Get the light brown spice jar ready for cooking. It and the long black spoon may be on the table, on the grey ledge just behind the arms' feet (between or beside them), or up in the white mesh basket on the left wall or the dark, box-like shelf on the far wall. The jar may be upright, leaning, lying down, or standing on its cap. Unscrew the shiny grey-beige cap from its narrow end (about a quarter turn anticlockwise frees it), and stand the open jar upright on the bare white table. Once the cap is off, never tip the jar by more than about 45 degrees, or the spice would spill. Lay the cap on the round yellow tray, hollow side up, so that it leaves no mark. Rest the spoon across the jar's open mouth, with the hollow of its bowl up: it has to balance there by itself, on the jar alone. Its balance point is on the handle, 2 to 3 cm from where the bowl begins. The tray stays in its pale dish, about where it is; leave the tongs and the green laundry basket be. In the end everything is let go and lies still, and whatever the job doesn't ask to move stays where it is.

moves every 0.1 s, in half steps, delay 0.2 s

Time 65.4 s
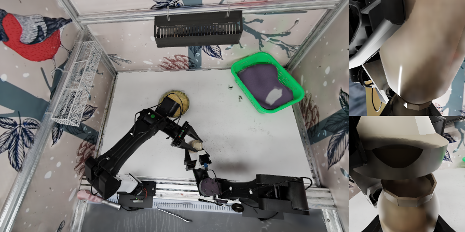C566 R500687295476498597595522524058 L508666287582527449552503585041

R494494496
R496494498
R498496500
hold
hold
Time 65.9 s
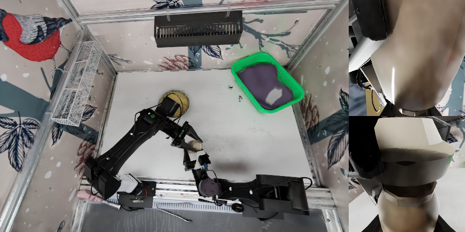C566 R499686295474498597594523526058 L508666287582528449552503585041

hold
hold
R504504494 L496498502
R503510486 L490496507
R501536482500496492490 L481492513502500500490
R499564484497494480490 L473488522
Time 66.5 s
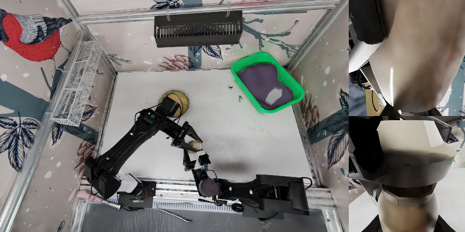C566 R498685294473497596593524526058 L508666287582528449552503585041

R504596496494494470490 L476494532508500500490
R502612502494492464490 L480506531512502499490
R500618506492488460490 L484514525514504501490
R505620510490488461490 L490526529522504499490
R511618515488490465490 L494534536528504498490
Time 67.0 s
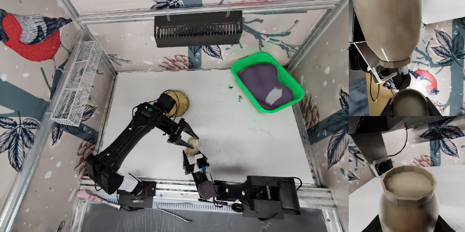C566 R496695292468501595593517531058 L504665291582530451552498585041

R515610515488492469490 L498538538530504498490
R519606511488494471490 L501550548538504500490
R521598509490496475490 L504558558548504497490
R522582507493500482490 L506566566554506497490
R522568505495502488490 L504572570556506499490
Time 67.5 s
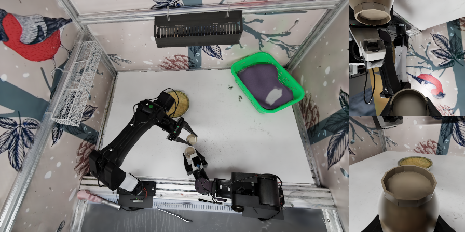C566 R495714294461514591592504539058 L503670295581537454555483582041

R522542505500504496490 L505574574558506500490
R522526507 L503574576558508500490
R522516507502506500490 L503570580560508500490
R522514507500508496490 L501572582560508502490
R524514507500508494490 L499570582560508504490
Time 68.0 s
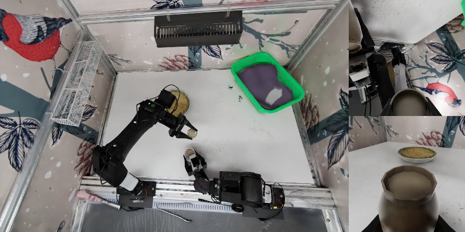C566 R495723293460518590591501541058 L504681306579550465558457570041

R524514507500508494490 L499568584562508504490
R524514507502506492490 L497564588562508504490
R524514507502506492490 L496564590562508506490
R524514507502506492530 L496562592562508506490
R520514507502506492530 L494560593563508508490
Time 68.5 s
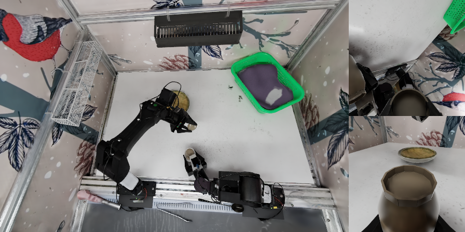C566 R495723293459517590591502541058 L504691317577561480562438548041

R516514505502506492521 L492558593563508510490
R510514501500502492500 L490554595563508510490
R506510500500502492500 L488550597565508512490
R504506500 L488548599565508514490
R504502492 L486546599565508516490
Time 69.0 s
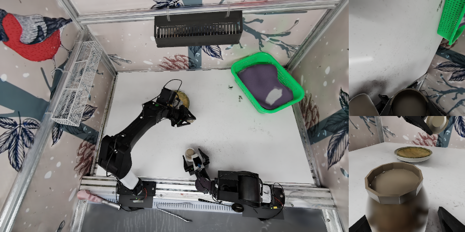C566 R498724294462517591592501538087 L503700330573568498567429522041

R505494484 L484542599565508516490
R510482465 L480540599563506518490
R515466447 L478536602563504520490
R518454431 L476532602563504520490
R528454426 L474530600563504522490
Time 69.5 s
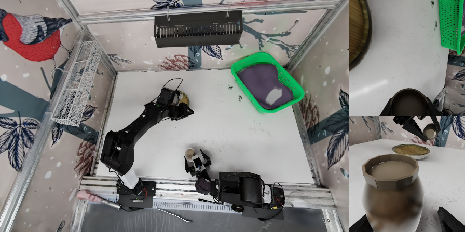C566 R500724292464519591593496537087 L500708343567572518573432495041

R529454442500508502500 L470526600564504524490
R527454458504514498500 L468522600564502526490
R519444491508526496500 L468516596562502526490
R505428514512532495500 L466514594562500526490
R503440518512528495500 L473508578549500521490
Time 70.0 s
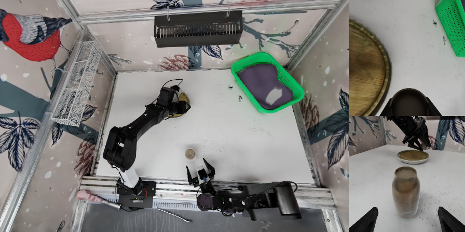C566 R503714280464517592593500537087 L496713356559571539581447473041

R510442533510528493500 L474506570543498519490
R517442547509528489500 L474502566541498520490
R514426559507532492500 L470504566541498521490
R509436542506522498500 L473506556533496518490
R515440543504520494500 L473506554533496518490
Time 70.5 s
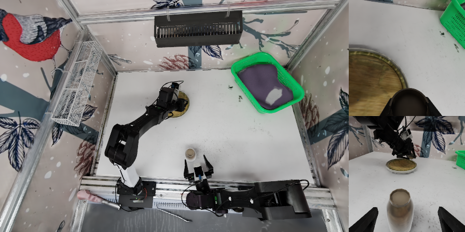C566 R502703286481512597598496520087 L493714366552566554585464461041

R525448553501518490500 L471504554533496518490
R528440566499522490500 L470504558535496520490
R519444553498516494500 L471504552531494518490
R521450549494512494500 L471504548531494518490
R529460554490510493500 L471504546531494518490
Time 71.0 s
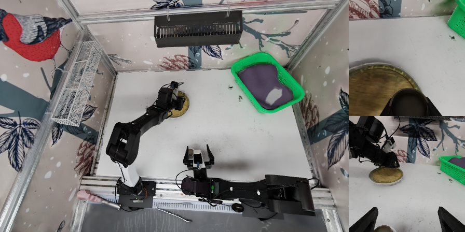C566 R507694298498511599600492503087 L489715372546562564588479458041

R536462564488510493500 L469506548531494518490
R527466552488506495500 L473506546527494516490
R527472548486502497500 L474510540523494513490
R533476550484500497500 L478514535521494511490
R544474559482500499500 L480520533521494511490
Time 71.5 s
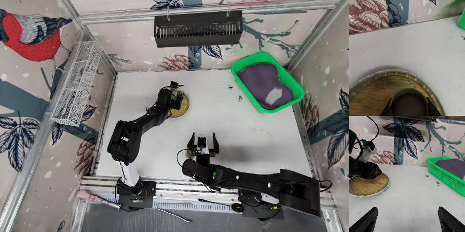C566 R515689310511515598599488491087 L486716376539558572590492457041

R533474548486500501500 L482518531517496509490
R531478542484496501500 L484522527514496507490
R535484542482494503500 L486524525512496503490
R549486549480494503500 L487532523512496503490
R541482542484494505500 L487530521510496503490
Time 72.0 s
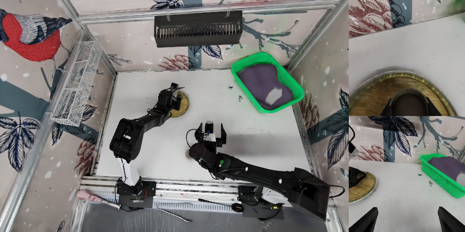C566 R525687320517524596598485486087 L484720378537555575590498457041

R538488534484488505500 L487526521510496503490
R540494532482486507500 L489520521510496501490
R552496535480486507500 L489520523512496501490
R544500525484486507500 L489522519510496501490
R543508517484482507500 L489518519510496501490
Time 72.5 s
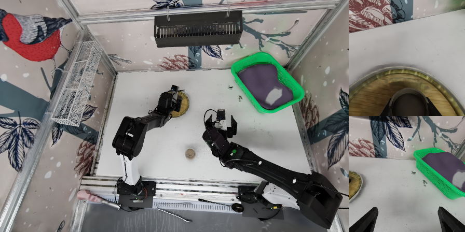C566 R538687330519533592598486485087 L484725378536555575590499457041

R547514513484480507500 L489512519510496501490
R557512517485478509500 L489510519510496501490
R541502512489480509500 L489510519508496502490
R536500504491474511500 L489510517508496502490
R536502498493472512500 L489508517508496502490
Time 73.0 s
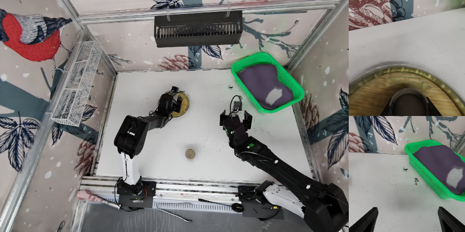C566 R554689336518542589598488486087 L484728378536554576591499457041

R546502495495472512500 L489506517508496502490
R530496496497474512500 L487506517508496502490
R512492495501472510500 L489506517506496504490
R504492492503472510500 L489506515506498504490
R503490490504474508500 L493500510
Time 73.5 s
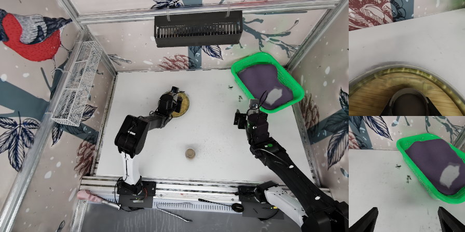C566 R568691336511548587599493491087 L484729379536554576591499458041

R504484492506478508500 L496492508
R496480494508480507500 L500492506
R494480494508482507500 L502494502
R494480494508482505500
R496476496510484505500
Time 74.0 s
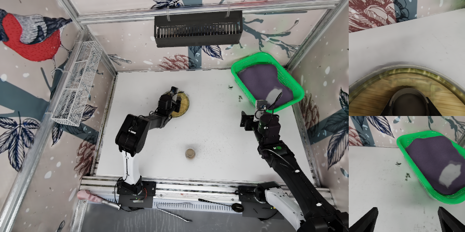C566 R573692335504549587600496498087 L482729380534552578591502459041

R496476494510484505500
R492476496510484505500
R488476499510486503500
R482476499510488503500
R482478499510488503500
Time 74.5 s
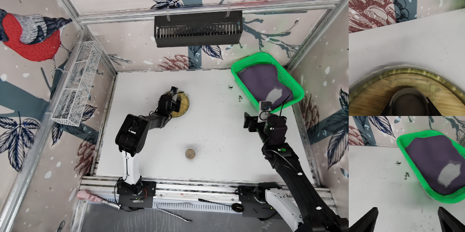C566 R576692334500549587600498501087 L482729380534552578591502459041

R484476501510490503500
R484474501510490503500
R488476503508494504500
R492484502506496502500
R496492502
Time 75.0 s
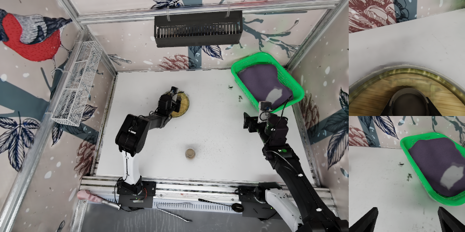C566 R574691333497547588600499505087 L482729380534552578591502459041

R496496502
R498498500
hold
hold
L502498500500500498517
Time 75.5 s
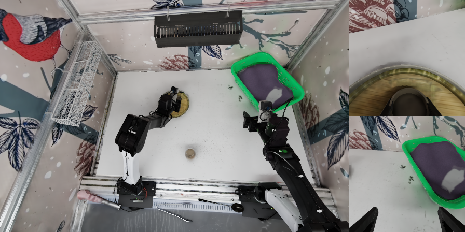C566 R574690334495545589600499506087 L482729380534552578591502459041

L502498502500500498517
L502498500500500498513
hold
hold
hold
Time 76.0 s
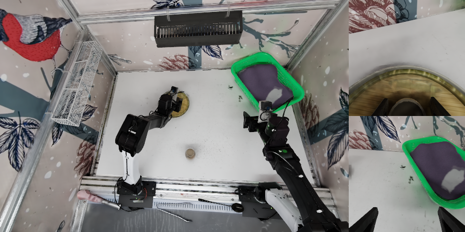C566 R574689334495545589600499506087 L482729381535552578591502459057

hold
hold
hold
hold
L498494498
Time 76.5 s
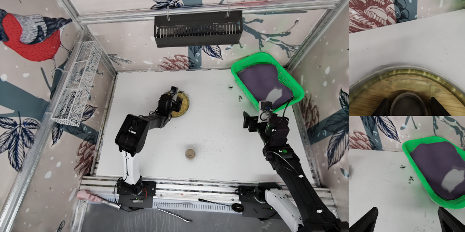C566 R574689334495545589600499506087 L482729381535552578591501459057

L498488496
L496470492
L493450488
L495430480
L499422476500502502500
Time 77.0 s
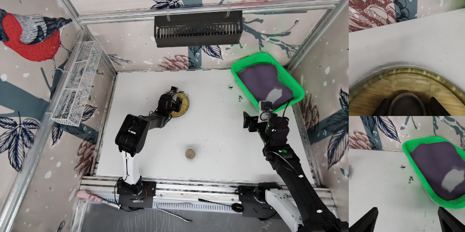C566 R574689334495545589600499506087 L482728380534553578591501459057

L520444461494508504477
L537470448488512507477
L560498436485518509488
L574510433483520509500
L574512437485520509500
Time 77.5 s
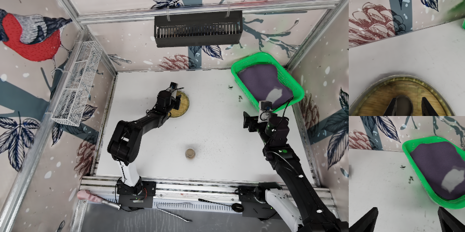C566 R574689334495545589600499506087 L485715376537552577590501456035

L550502459490514507500
L548494461492514506500
L551492457492514506500
L563494446492518506500
L557492450494516506500
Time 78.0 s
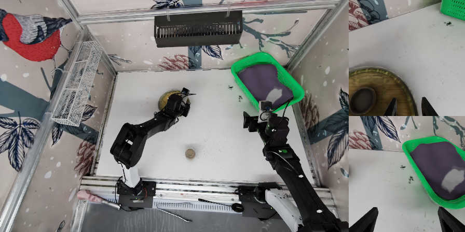C566 R574689334495545589600499506087 L498719365543561567584501446035

L553492449494516506500
L549490449494516506500
L554490441493518508500
L547486449494516506500
L547486445494516506500
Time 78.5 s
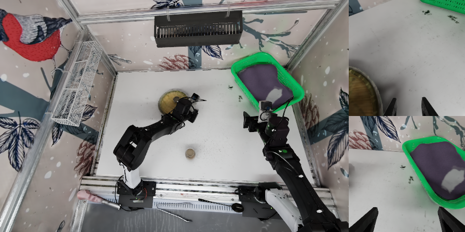C566 R574689334495545589600499506087 L509721355547567557577500436035

L544488441495516508500
L548490433493518510500
L543488443495516508500
L536490442496516508500
L532492438495516510500
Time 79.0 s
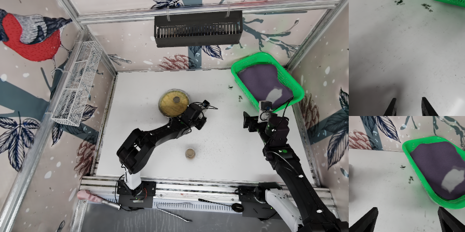C566 R574689334495545589600499506087 L520722342550572547569500427035

L538494426495518510500
L534488438496516508500
L532488436496516508500
L526486434497516510500
L529488424495518512500
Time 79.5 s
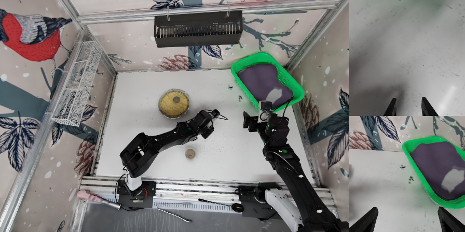C566 R574689334495545589600499506087 L528723329551577538559500420035

L524486436497516510500
L522486433497516510500
L516490431497516512500
L517490419497520512500
L516488431497516510500
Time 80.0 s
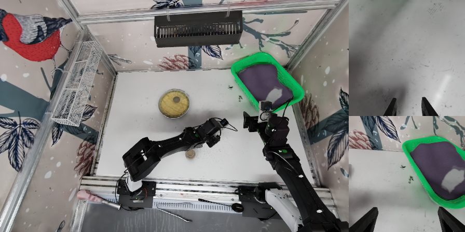C566 R574690334495545589600499506087 L534724316550581529550500413035

L512486429497518510500
L510486429497518512500
L509486417497520514500
L508486429499518512500
L501488426499518512500
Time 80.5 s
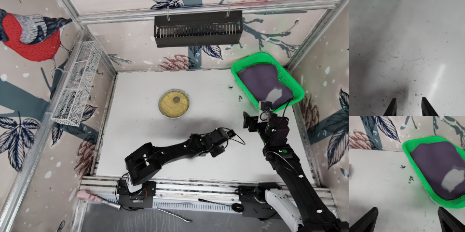C566 R574690334495545589600499506087 L538724301548586520539500408035

L495490426499518514500
L495488418499520516500
L498484430499516512500
L494484428499518512500
L486488429499518514500
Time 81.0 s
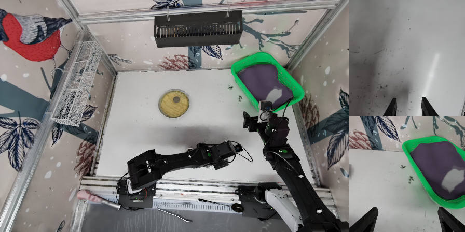C566 R574690334495545589600499506087 L540725284543590512527500404035

L481488419499520516500
L486486429501518514500
L482484429501518514500
L476482429501518514500
L471484422501522518500
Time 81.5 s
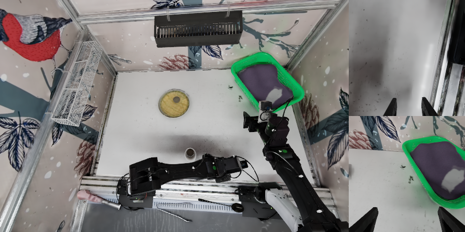C566 R574690334495545589600499506087 L540724269537593505514499401035

L474484433503518514500
L470482434503518514500
L464484434503520516500
L459482426503522518500
L466480438503518516500
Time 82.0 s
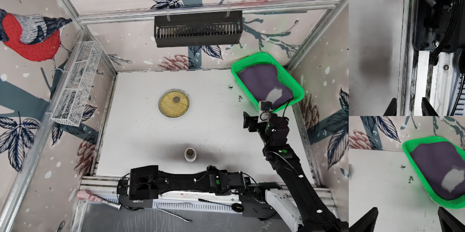C566 R574690334495545589600499506087 L537724254530595500501499400035

L465482448503516514500
L463484460505514514500
L464488464505512514500
L468486468505512512500
L472484474505510510500
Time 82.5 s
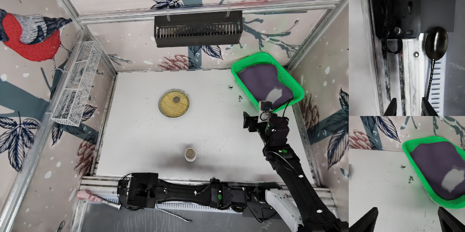C566 R574690334495545589600499506087 L533722242523597497490499401035

L475486484504508508500
L477488485504506508500
L477488487504506508500
L477486487504506506500
L479488487502506506500
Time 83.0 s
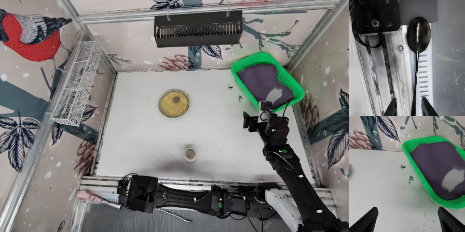C566 R574690334495545589600499506087 L530722236519598497484500401035

L479488491502506506500
L482488495502504506500
L486488497502504504500
L488486499
L488488499
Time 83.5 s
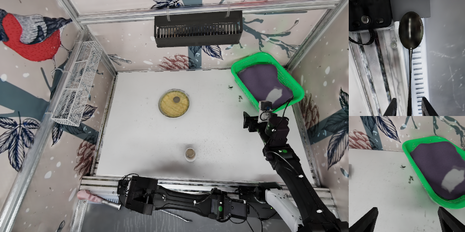C566 R574690334495545589600499506087 L529722234517599497482500402035

L488488499
L490488499
L494490500
L496494502
hold
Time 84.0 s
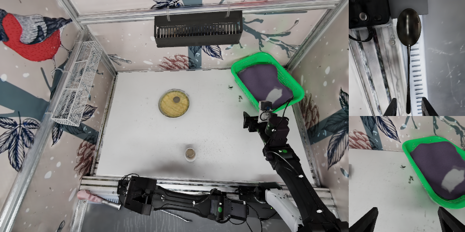C566 R574690334495545589600499506087 L527720234516599497482500402035

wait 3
L502506500
L502512500
L504524500
L506538498
L506552498
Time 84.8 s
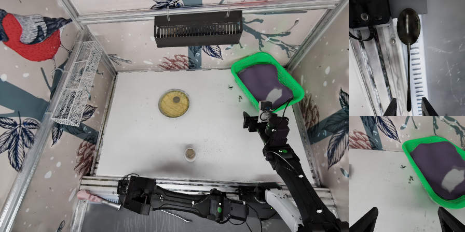C566 R574690334495545589600499506087 L527720234516599497481500402035

L502562498
L502566498500502504500
L500558498500502506500
L500556498500502506500
L500552498500502506500
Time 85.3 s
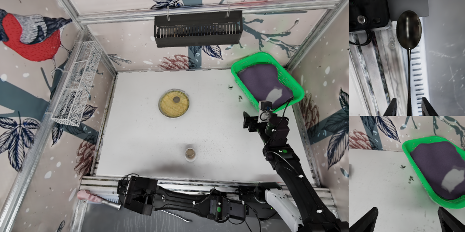C566 R574690334495545589600499506087 L528723234518598497481500402035

L498554498500500506500
L494558498500500508500
L492554500500500508500
L494552498500500508500
L494550498500500508500
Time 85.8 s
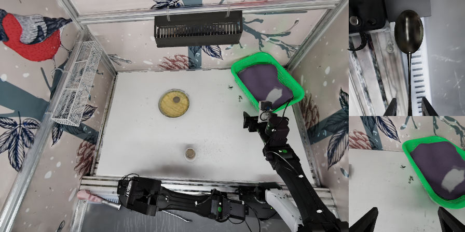C566 R574690334495545589600499506087 L529727234519598497480501402035

L494546498500500508500
L490542501500500508500
L490540501500500508500
L490538501500500508500
L490538501500500508500
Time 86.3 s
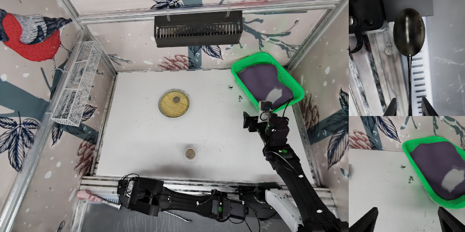C566 R574690334495545589600499506087 L530728234519598497480501402035

L490538501500500508500
L488534501500500508500
L492520500
L498506498
hold
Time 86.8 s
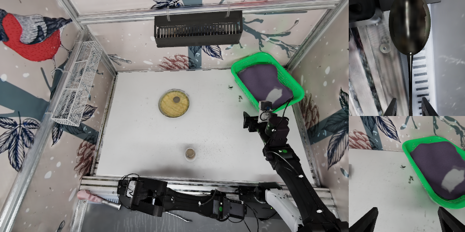C566 R574690334495545589600499506087 L528733234515599497480501402035

hold
hold
hold
L500498498500500500465
L500500500500500500465
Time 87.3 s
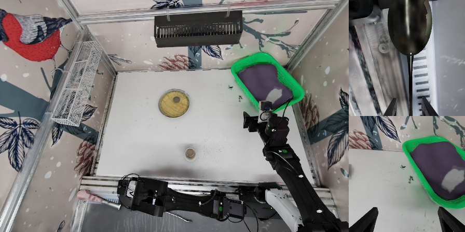C566 R574690334495545589600499506087 L529733234515599497480501402035

L500498500500500500487
hold
hold
hold
hold
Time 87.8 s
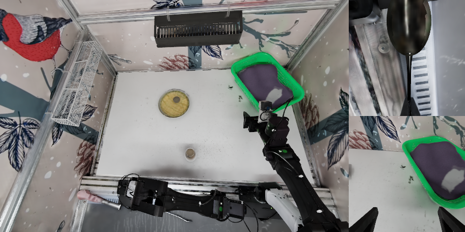C566 R574690334495545589600499506087 L529733234515599497480500402004

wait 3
L500492500
L500484500
L500464500
L500442502
L495418512500494496497
L491398525500488494497
L475388550500478492497
L466386570499468490497
L457402585500462492497
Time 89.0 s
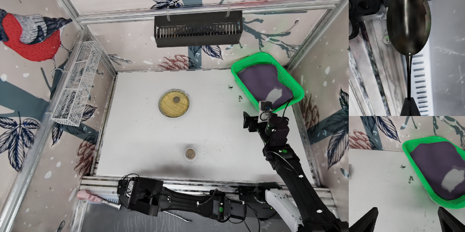C566 R574690334495545589600499506087 L526726234513599498481500402004

L451424583500462496497
L444446574500464500497
L440460572502466502497
L440460574502464500497
L445458576502464498497
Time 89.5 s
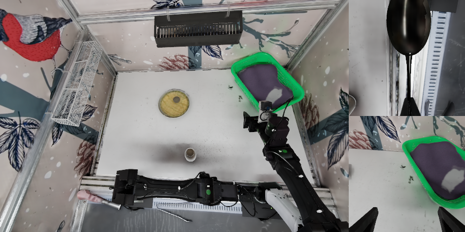C566 R574690334495545589600499506087 L520710249517599499502499400004

L445460578504464498497
L443466578504466498497
L440472574504466500497
L441478576504466500497
L441480576504466500497
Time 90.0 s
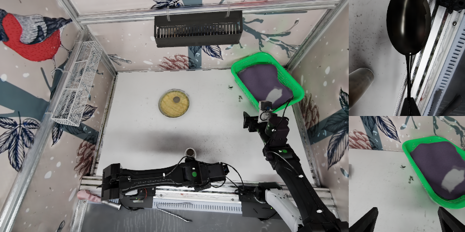C566 R574690334495545589600499506087 L510704263516599503523499403004

L444484572504468500497
L457486551504478500497
L462488540506482500497
L466490534504484500497
L466490534504484500497
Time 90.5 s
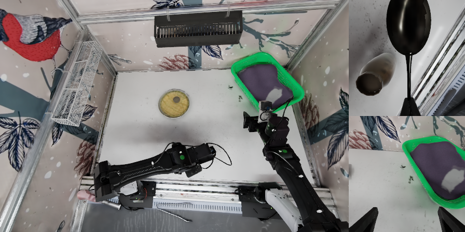C566 R574690334495545589600499506087 L501703276514599507542500409004

L468488536504484500497
L474488530506486498497
L477490523506490498497
L477490519504490498497
L479490521504490498497
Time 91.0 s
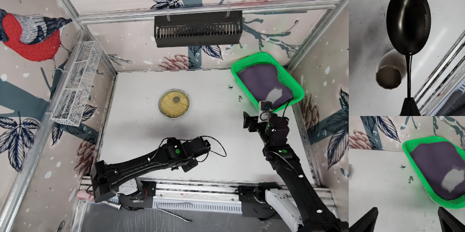C566 R574690334495545589600499506087 L496702281512599508549501413004

L479490521504490500497
L479490519504492500497
L483490513504494500497
L487490511506496498497
L491490509506496498497
